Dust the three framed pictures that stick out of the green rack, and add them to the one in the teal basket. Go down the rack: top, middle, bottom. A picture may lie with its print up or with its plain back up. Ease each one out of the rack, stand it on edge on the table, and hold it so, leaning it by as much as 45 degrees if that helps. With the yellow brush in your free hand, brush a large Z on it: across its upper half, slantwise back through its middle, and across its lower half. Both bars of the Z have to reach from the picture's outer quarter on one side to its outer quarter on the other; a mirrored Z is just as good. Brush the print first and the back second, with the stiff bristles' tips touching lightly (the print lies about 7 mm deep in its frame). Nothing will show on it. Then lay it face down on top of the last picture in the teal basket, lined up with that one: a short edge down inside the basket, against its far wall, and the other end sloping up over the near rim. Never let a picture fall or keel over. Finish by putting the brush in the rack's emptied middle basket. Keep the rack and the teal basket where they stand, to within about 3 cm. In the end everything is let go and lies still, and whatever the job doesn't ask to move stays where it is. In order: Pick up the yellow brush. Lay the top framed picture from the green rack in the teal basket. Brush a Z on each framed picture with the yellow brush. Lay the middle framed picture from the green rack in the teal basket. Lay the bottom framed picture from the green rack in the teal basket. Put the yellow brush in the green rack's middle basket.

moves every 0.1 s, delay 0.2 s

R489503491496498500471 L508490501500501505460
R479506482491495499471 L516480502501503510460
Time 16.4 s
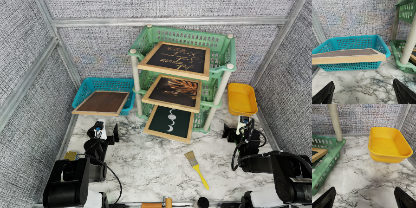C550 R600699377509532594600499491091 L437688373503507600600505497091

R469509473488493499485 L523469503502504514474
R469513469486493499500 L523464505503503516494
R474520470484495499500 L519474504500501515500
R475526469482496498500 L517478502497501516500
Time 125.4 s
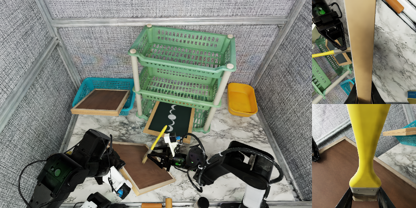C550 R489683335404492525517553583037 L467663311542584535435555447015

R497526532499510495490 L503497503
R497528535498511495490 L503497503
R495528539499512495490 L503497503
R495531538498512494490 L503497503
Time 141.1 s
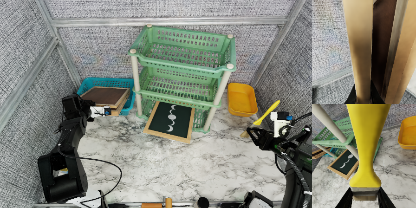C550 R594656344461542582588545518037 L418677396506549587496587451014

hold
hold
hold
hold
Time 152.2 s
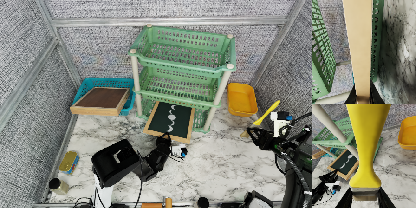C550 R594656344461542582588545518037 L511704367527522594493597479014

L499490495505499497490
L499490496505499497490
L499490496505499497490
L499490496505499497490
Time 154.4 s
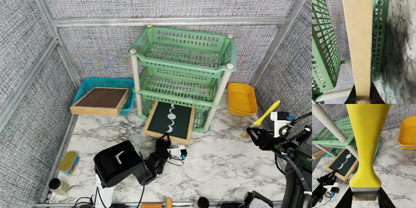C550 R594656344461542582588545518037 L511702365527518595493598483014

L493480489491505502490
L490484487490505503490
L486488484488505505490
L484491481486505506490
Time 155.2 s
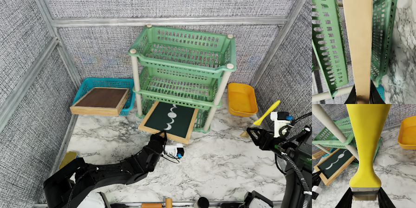C550 R594656344461542582588545518037 L505682356537528589492596473014

L483493478487506506490
R487500502500496502490 L482489477487506506490
R474500504500492503490 L481487475487507506490
R473501505501492503490 L480486476489507505490
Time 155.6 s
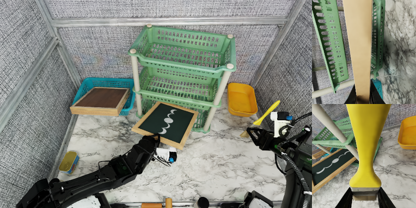C550 R591656344458542581587545521037 L499677348542540582485592463014

R471502506501492504490 L479481473490508504490
R468501508501492505490 L479481471489509505490
R466499508501491505490 L480483471489509506490
R466498509502491506490 L479483469489510507490
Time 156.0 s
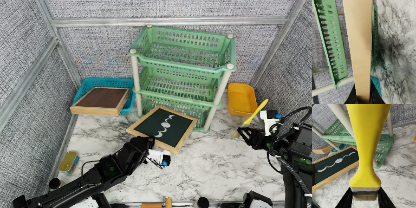C550 R581657345447540575582549531037 L493671342546545577482589458014

R466497510503492506490 L478485467489511509490
R462498510503491506490 L477486465489512510490
R475497509503495504490 L482492472491510508490
R475495509503496505490 L482495471490510508490
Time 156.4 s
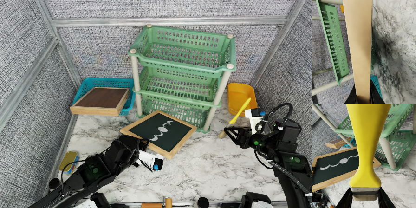C550 R567657345434537566573553543037 L488663334550552569475585454014

R471496510503495505490 L482497469489511509490
R461498508502492506490 L480493465488513510490
R473498509502495505490 L484493471491511508490
R475496509503497505490 L485495472491511507490
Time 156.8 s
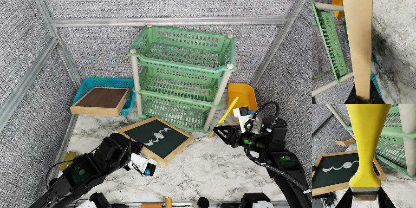C550 R555657346426533558565556552037 L482660328551560562466580450014

R470495508504496506490 L485500472490511508490
R460494506505493507490 L483500469488511510490
R472495507504496505490 L487501474490509508490
R473495508504497506490 L489503474489510508490
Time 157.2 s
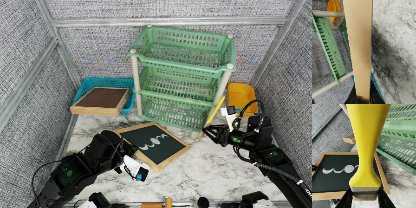C550 R543658346418529549556560557037 L477657323551566555457575450014

R469493507505496507490 L488506474488510508490
R459495505504494507490 L485506472487510509490
R471495505503496506490 L490506475489509507490
R472492505504497507490 L491507473488509507490
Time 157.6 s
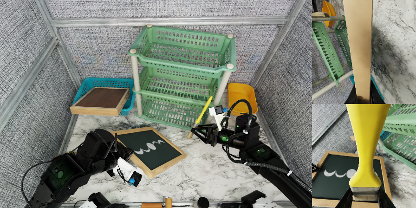C550 R533659346413525543549562562037 L474656319550571550451571449014

R469490504505497508490 L491508472487510508490
R459493503505495508490 L488508471486510508490
R470494503504497507490 L490507475487508506490
R472491504505498508490 L491508474487508506490
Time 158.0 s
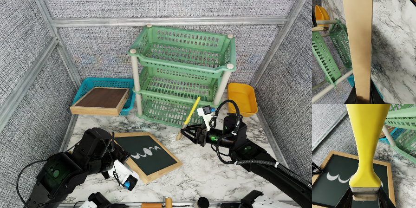C550 R521659345409521536541564565037 L471656316547576545444565449014

R469487503506497509490 L492508473486509506490
R459489501505495510490 L492507472485509506490
R469490502504497508490 L493507474486507505490
R470483503506498510490 L496510477489506503490
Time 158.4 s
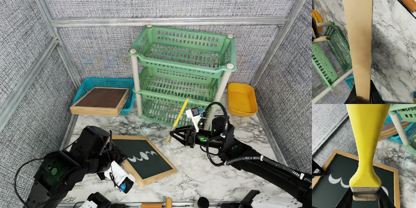C550 R511662344406518529533566567037 L469656314544580540439560448014

R467477502507498512490 L498513480491505501490
R457479500507496513490 L499515483492504501490
R469482502506497510490 L500516485491504501490
R471482502506498511490 L500513486492504500490
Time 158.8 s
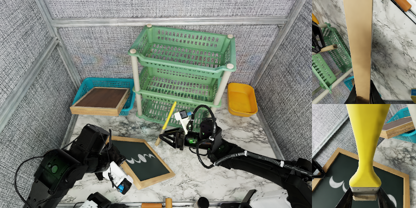C550 R499663342403512523525567570037 L468658313543582538436557448014

R472480501506498511490 L500511488494503500490
R468482500505498512490 L500510488494503500490
R473486499504498510490 L501510488493503500490
R479486502504499509490 L501510488493503500490
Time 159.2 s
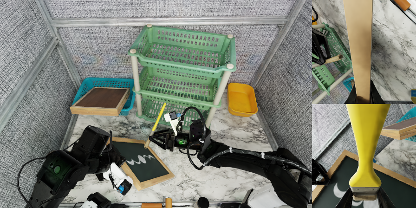C550 R488663340402506517516568572037 L468660314543582539436558449014

R483484503504500509490 L500510489493503500490
R485484503504501508490 L500509488493503500490
R487487502504501507490 L500509488493503501490
R488489503503501507490 L501508488493503500490
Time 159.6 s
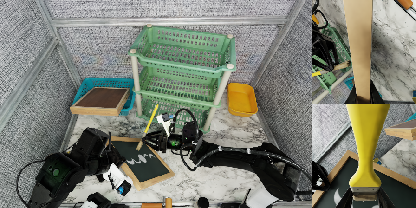C550 R484663339401501515512568573037 L468660314543581540436559450014

R489489504503501506490 L500509488493503500490
R489490504503501506490 L500509488493502501490
R489490503503501506490 L500509487493502501490
R492490503503501505490 L500508487493502501490
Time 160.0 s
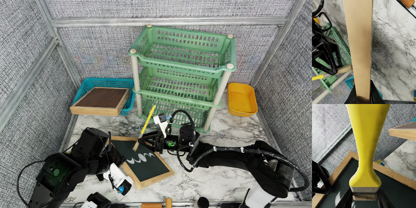C550 R481662338401499513509567573037 L468660314544580541436559451014

R495491504502502504490 L499509487492502500490
R497490505502502504490 L499509488492502500490
R497490505502502504490 L500509487492502500490
R497491505502502504490 L500507488493502501490
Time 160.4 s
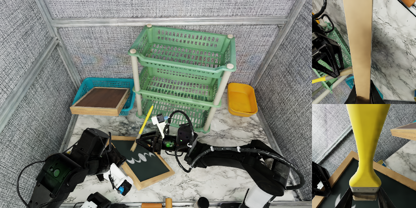C550 R479662338401497512507567574037 L468660314544580541436559451014

R498492505502502503490 L499506490494502501490
R498494504502502502490 L499504493496501500490
R499496503 L500503495497501500490
R499498502 L500502497
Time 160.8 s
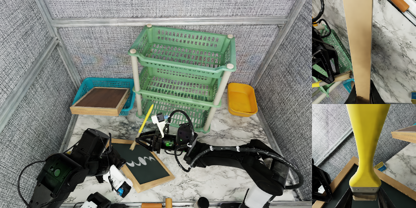C550 R479661339401495513506566574037 L468662312544582536436557449014

hold
hold
hold
hold
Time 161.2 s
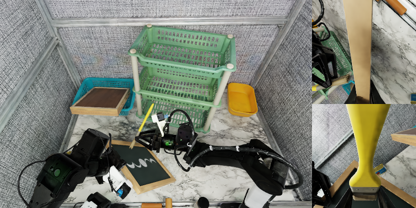C550 R478660339401494514507566575037 L468662311545582535436557449014

R487506503500501499490
R473512506499502498490
R462517508499503497490
R470518503499503497490
R481517499499502498490
R496512493
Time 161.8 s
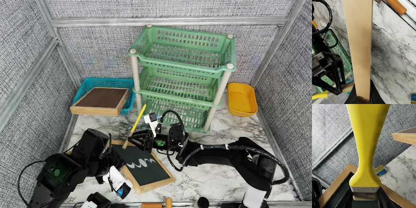C550 R468663340401495515508566575037 L468662311545582535436557449014

R503508490501500499490
R513508476503497499490
R522510465504495499490
R527509456505493498490
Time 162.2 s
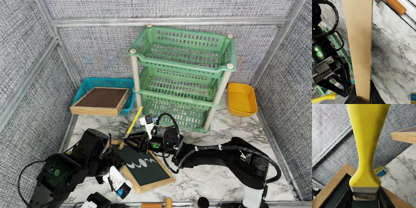C550 R468665339402493518509565576037 L468662311545582535436557449014

R527504451506491499490
R527502448507489500490
R528503447507488500490
R523503456506489499490
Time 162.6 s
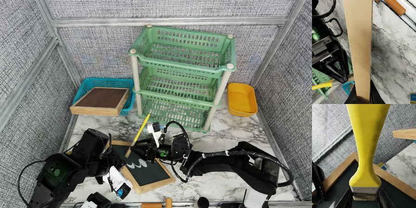C550 R476666330402492516508561579037 L468662311545583535435556449014

R523503455506489499490
R524504454506489499490
R529505449506489499490
R521506459505490498490
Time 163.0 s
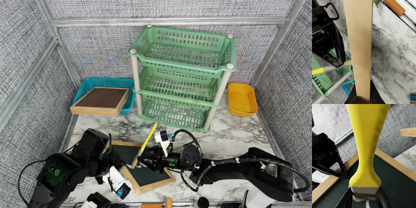C550 R483665319401489511503556583037 L468662311544583534435556449014

R520507462505490498490
R520509463504490497490
R517513473503492497490
R510514484501494496490
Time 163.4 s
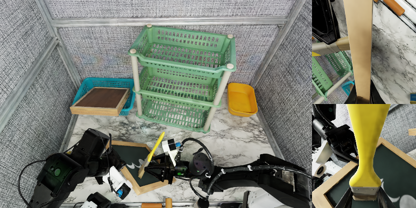C550 R489664310401487505498551586037 L468662311544583534435556449014

R504523506500499496490
R502531520498503495490
R502530517498503495490
R501532521497504494490
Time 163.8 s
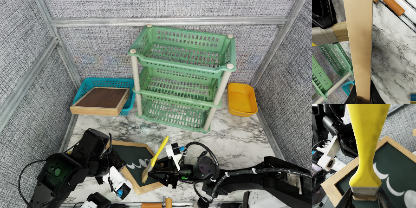C550 R491666311401486506498550587037 L468662311544583534435556449014

R501530524498506495490
R500529522498505495490
R499531527497507494490
R498530530497507495490
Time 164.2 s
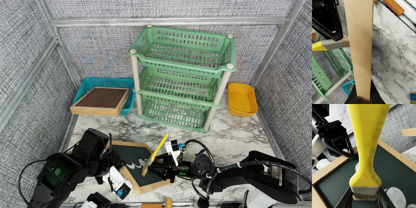C550 R490672318402488512504551586037 L468662311544583534435556449014

R498525524498506496490
R498529527498507495490
R499529530498509495490
R499524525498507495490
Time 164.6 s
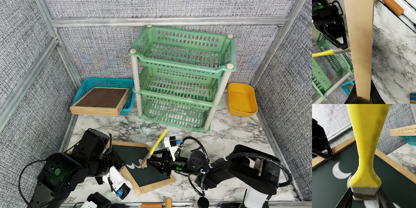C550 R489678327403490520512552585037 L468662311544583534435555448014

R499528528497508494490
R498530531497509494490
R498527527497508495490
R499530529497509494490
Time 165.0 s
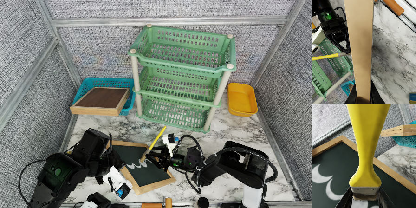C550 R488683335404491528519552583037 L468662311544583534435555448014

R499530530497509494490
R497531535498510494490
R497535536497511493490
R499530526497509493490
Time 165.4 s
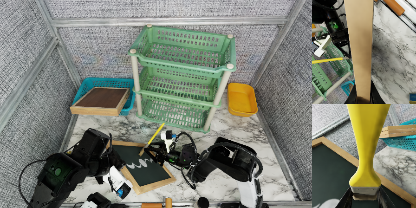C550 R485691347408493538530552580037 L468662311544583534435556448014

R500525517497506493490
R506520503495502493490
R510518494494499493490
R518519479490494490490
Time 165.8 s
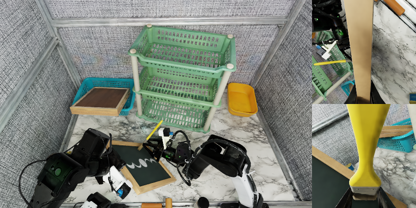C550 R484694352410495544535551578037 L468662311544583534435556448014

R525519467486491488490
R522514466487489489490
R521510463486487491490
R523512460484486490490
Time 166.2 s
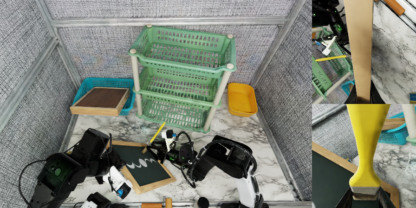C550 R491697347409505542538554575037 L468662311544583534435556448014

R525515458483486489490
R525516455482486489490
R526519454481485488490
R525521456481486488490
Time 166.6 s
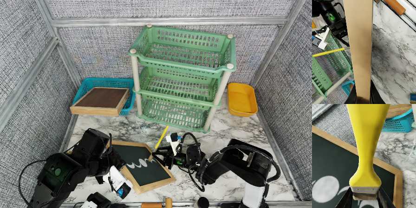C550 R497696338406514533534559573037 L468662311544583535435556449014

R526522456480486488490
R526524455480487488490
R524524460482488488490
R520524466484490490490
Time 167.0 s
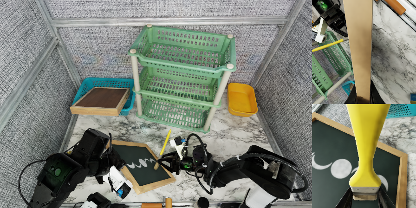C550 R504696327405523521532565569037 L468662311544583535435556449014

R521517479486492491490
R525512488488493492490
R522510489490493493490
R521506494493495495490 L500497500
